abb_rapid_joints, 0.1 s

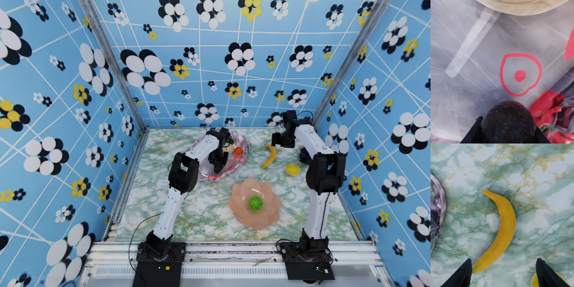R joints 3 123 112 -59 -1 9, 498 -278 123, 33 3 -94, -10 -99 -6, 67. L joints -29 140 124 -69 5 -16, 423 51 40, 2 -10 -99, -23 -97 10, 45. Camera -123 72 888, 64 0 -77, 0 -100 -1
T_ROB_R: MoveAbsJ [3.0,123.3,111.6,-58.9,-1.2,8.9], vmax, fine, tool0;
T_ROB_R: g_MoveTo 67.5;
T_ROB_L: MoveAbsJ [-29.0,140.0,123.8,-69.2,4.5,-16.3], vmax, fine, tool0;
T_ROB_L: g_MoveTo 44.5;

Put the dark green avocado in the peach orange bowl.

T_ROB_R: MoveAbsJ [6.2,123.4,110.3,-56.3,-3.9,-2.1], vmax, fine, tool0;
T_ROB_R: g_MoveTo 68.6;
T_ROB_L: MoveAbsJ [-29.7,136.4,128.0,-75.9,4.7,-14.6], vmax, fine, tool0;
T_ROB_L: g_MoveTo 0.0;
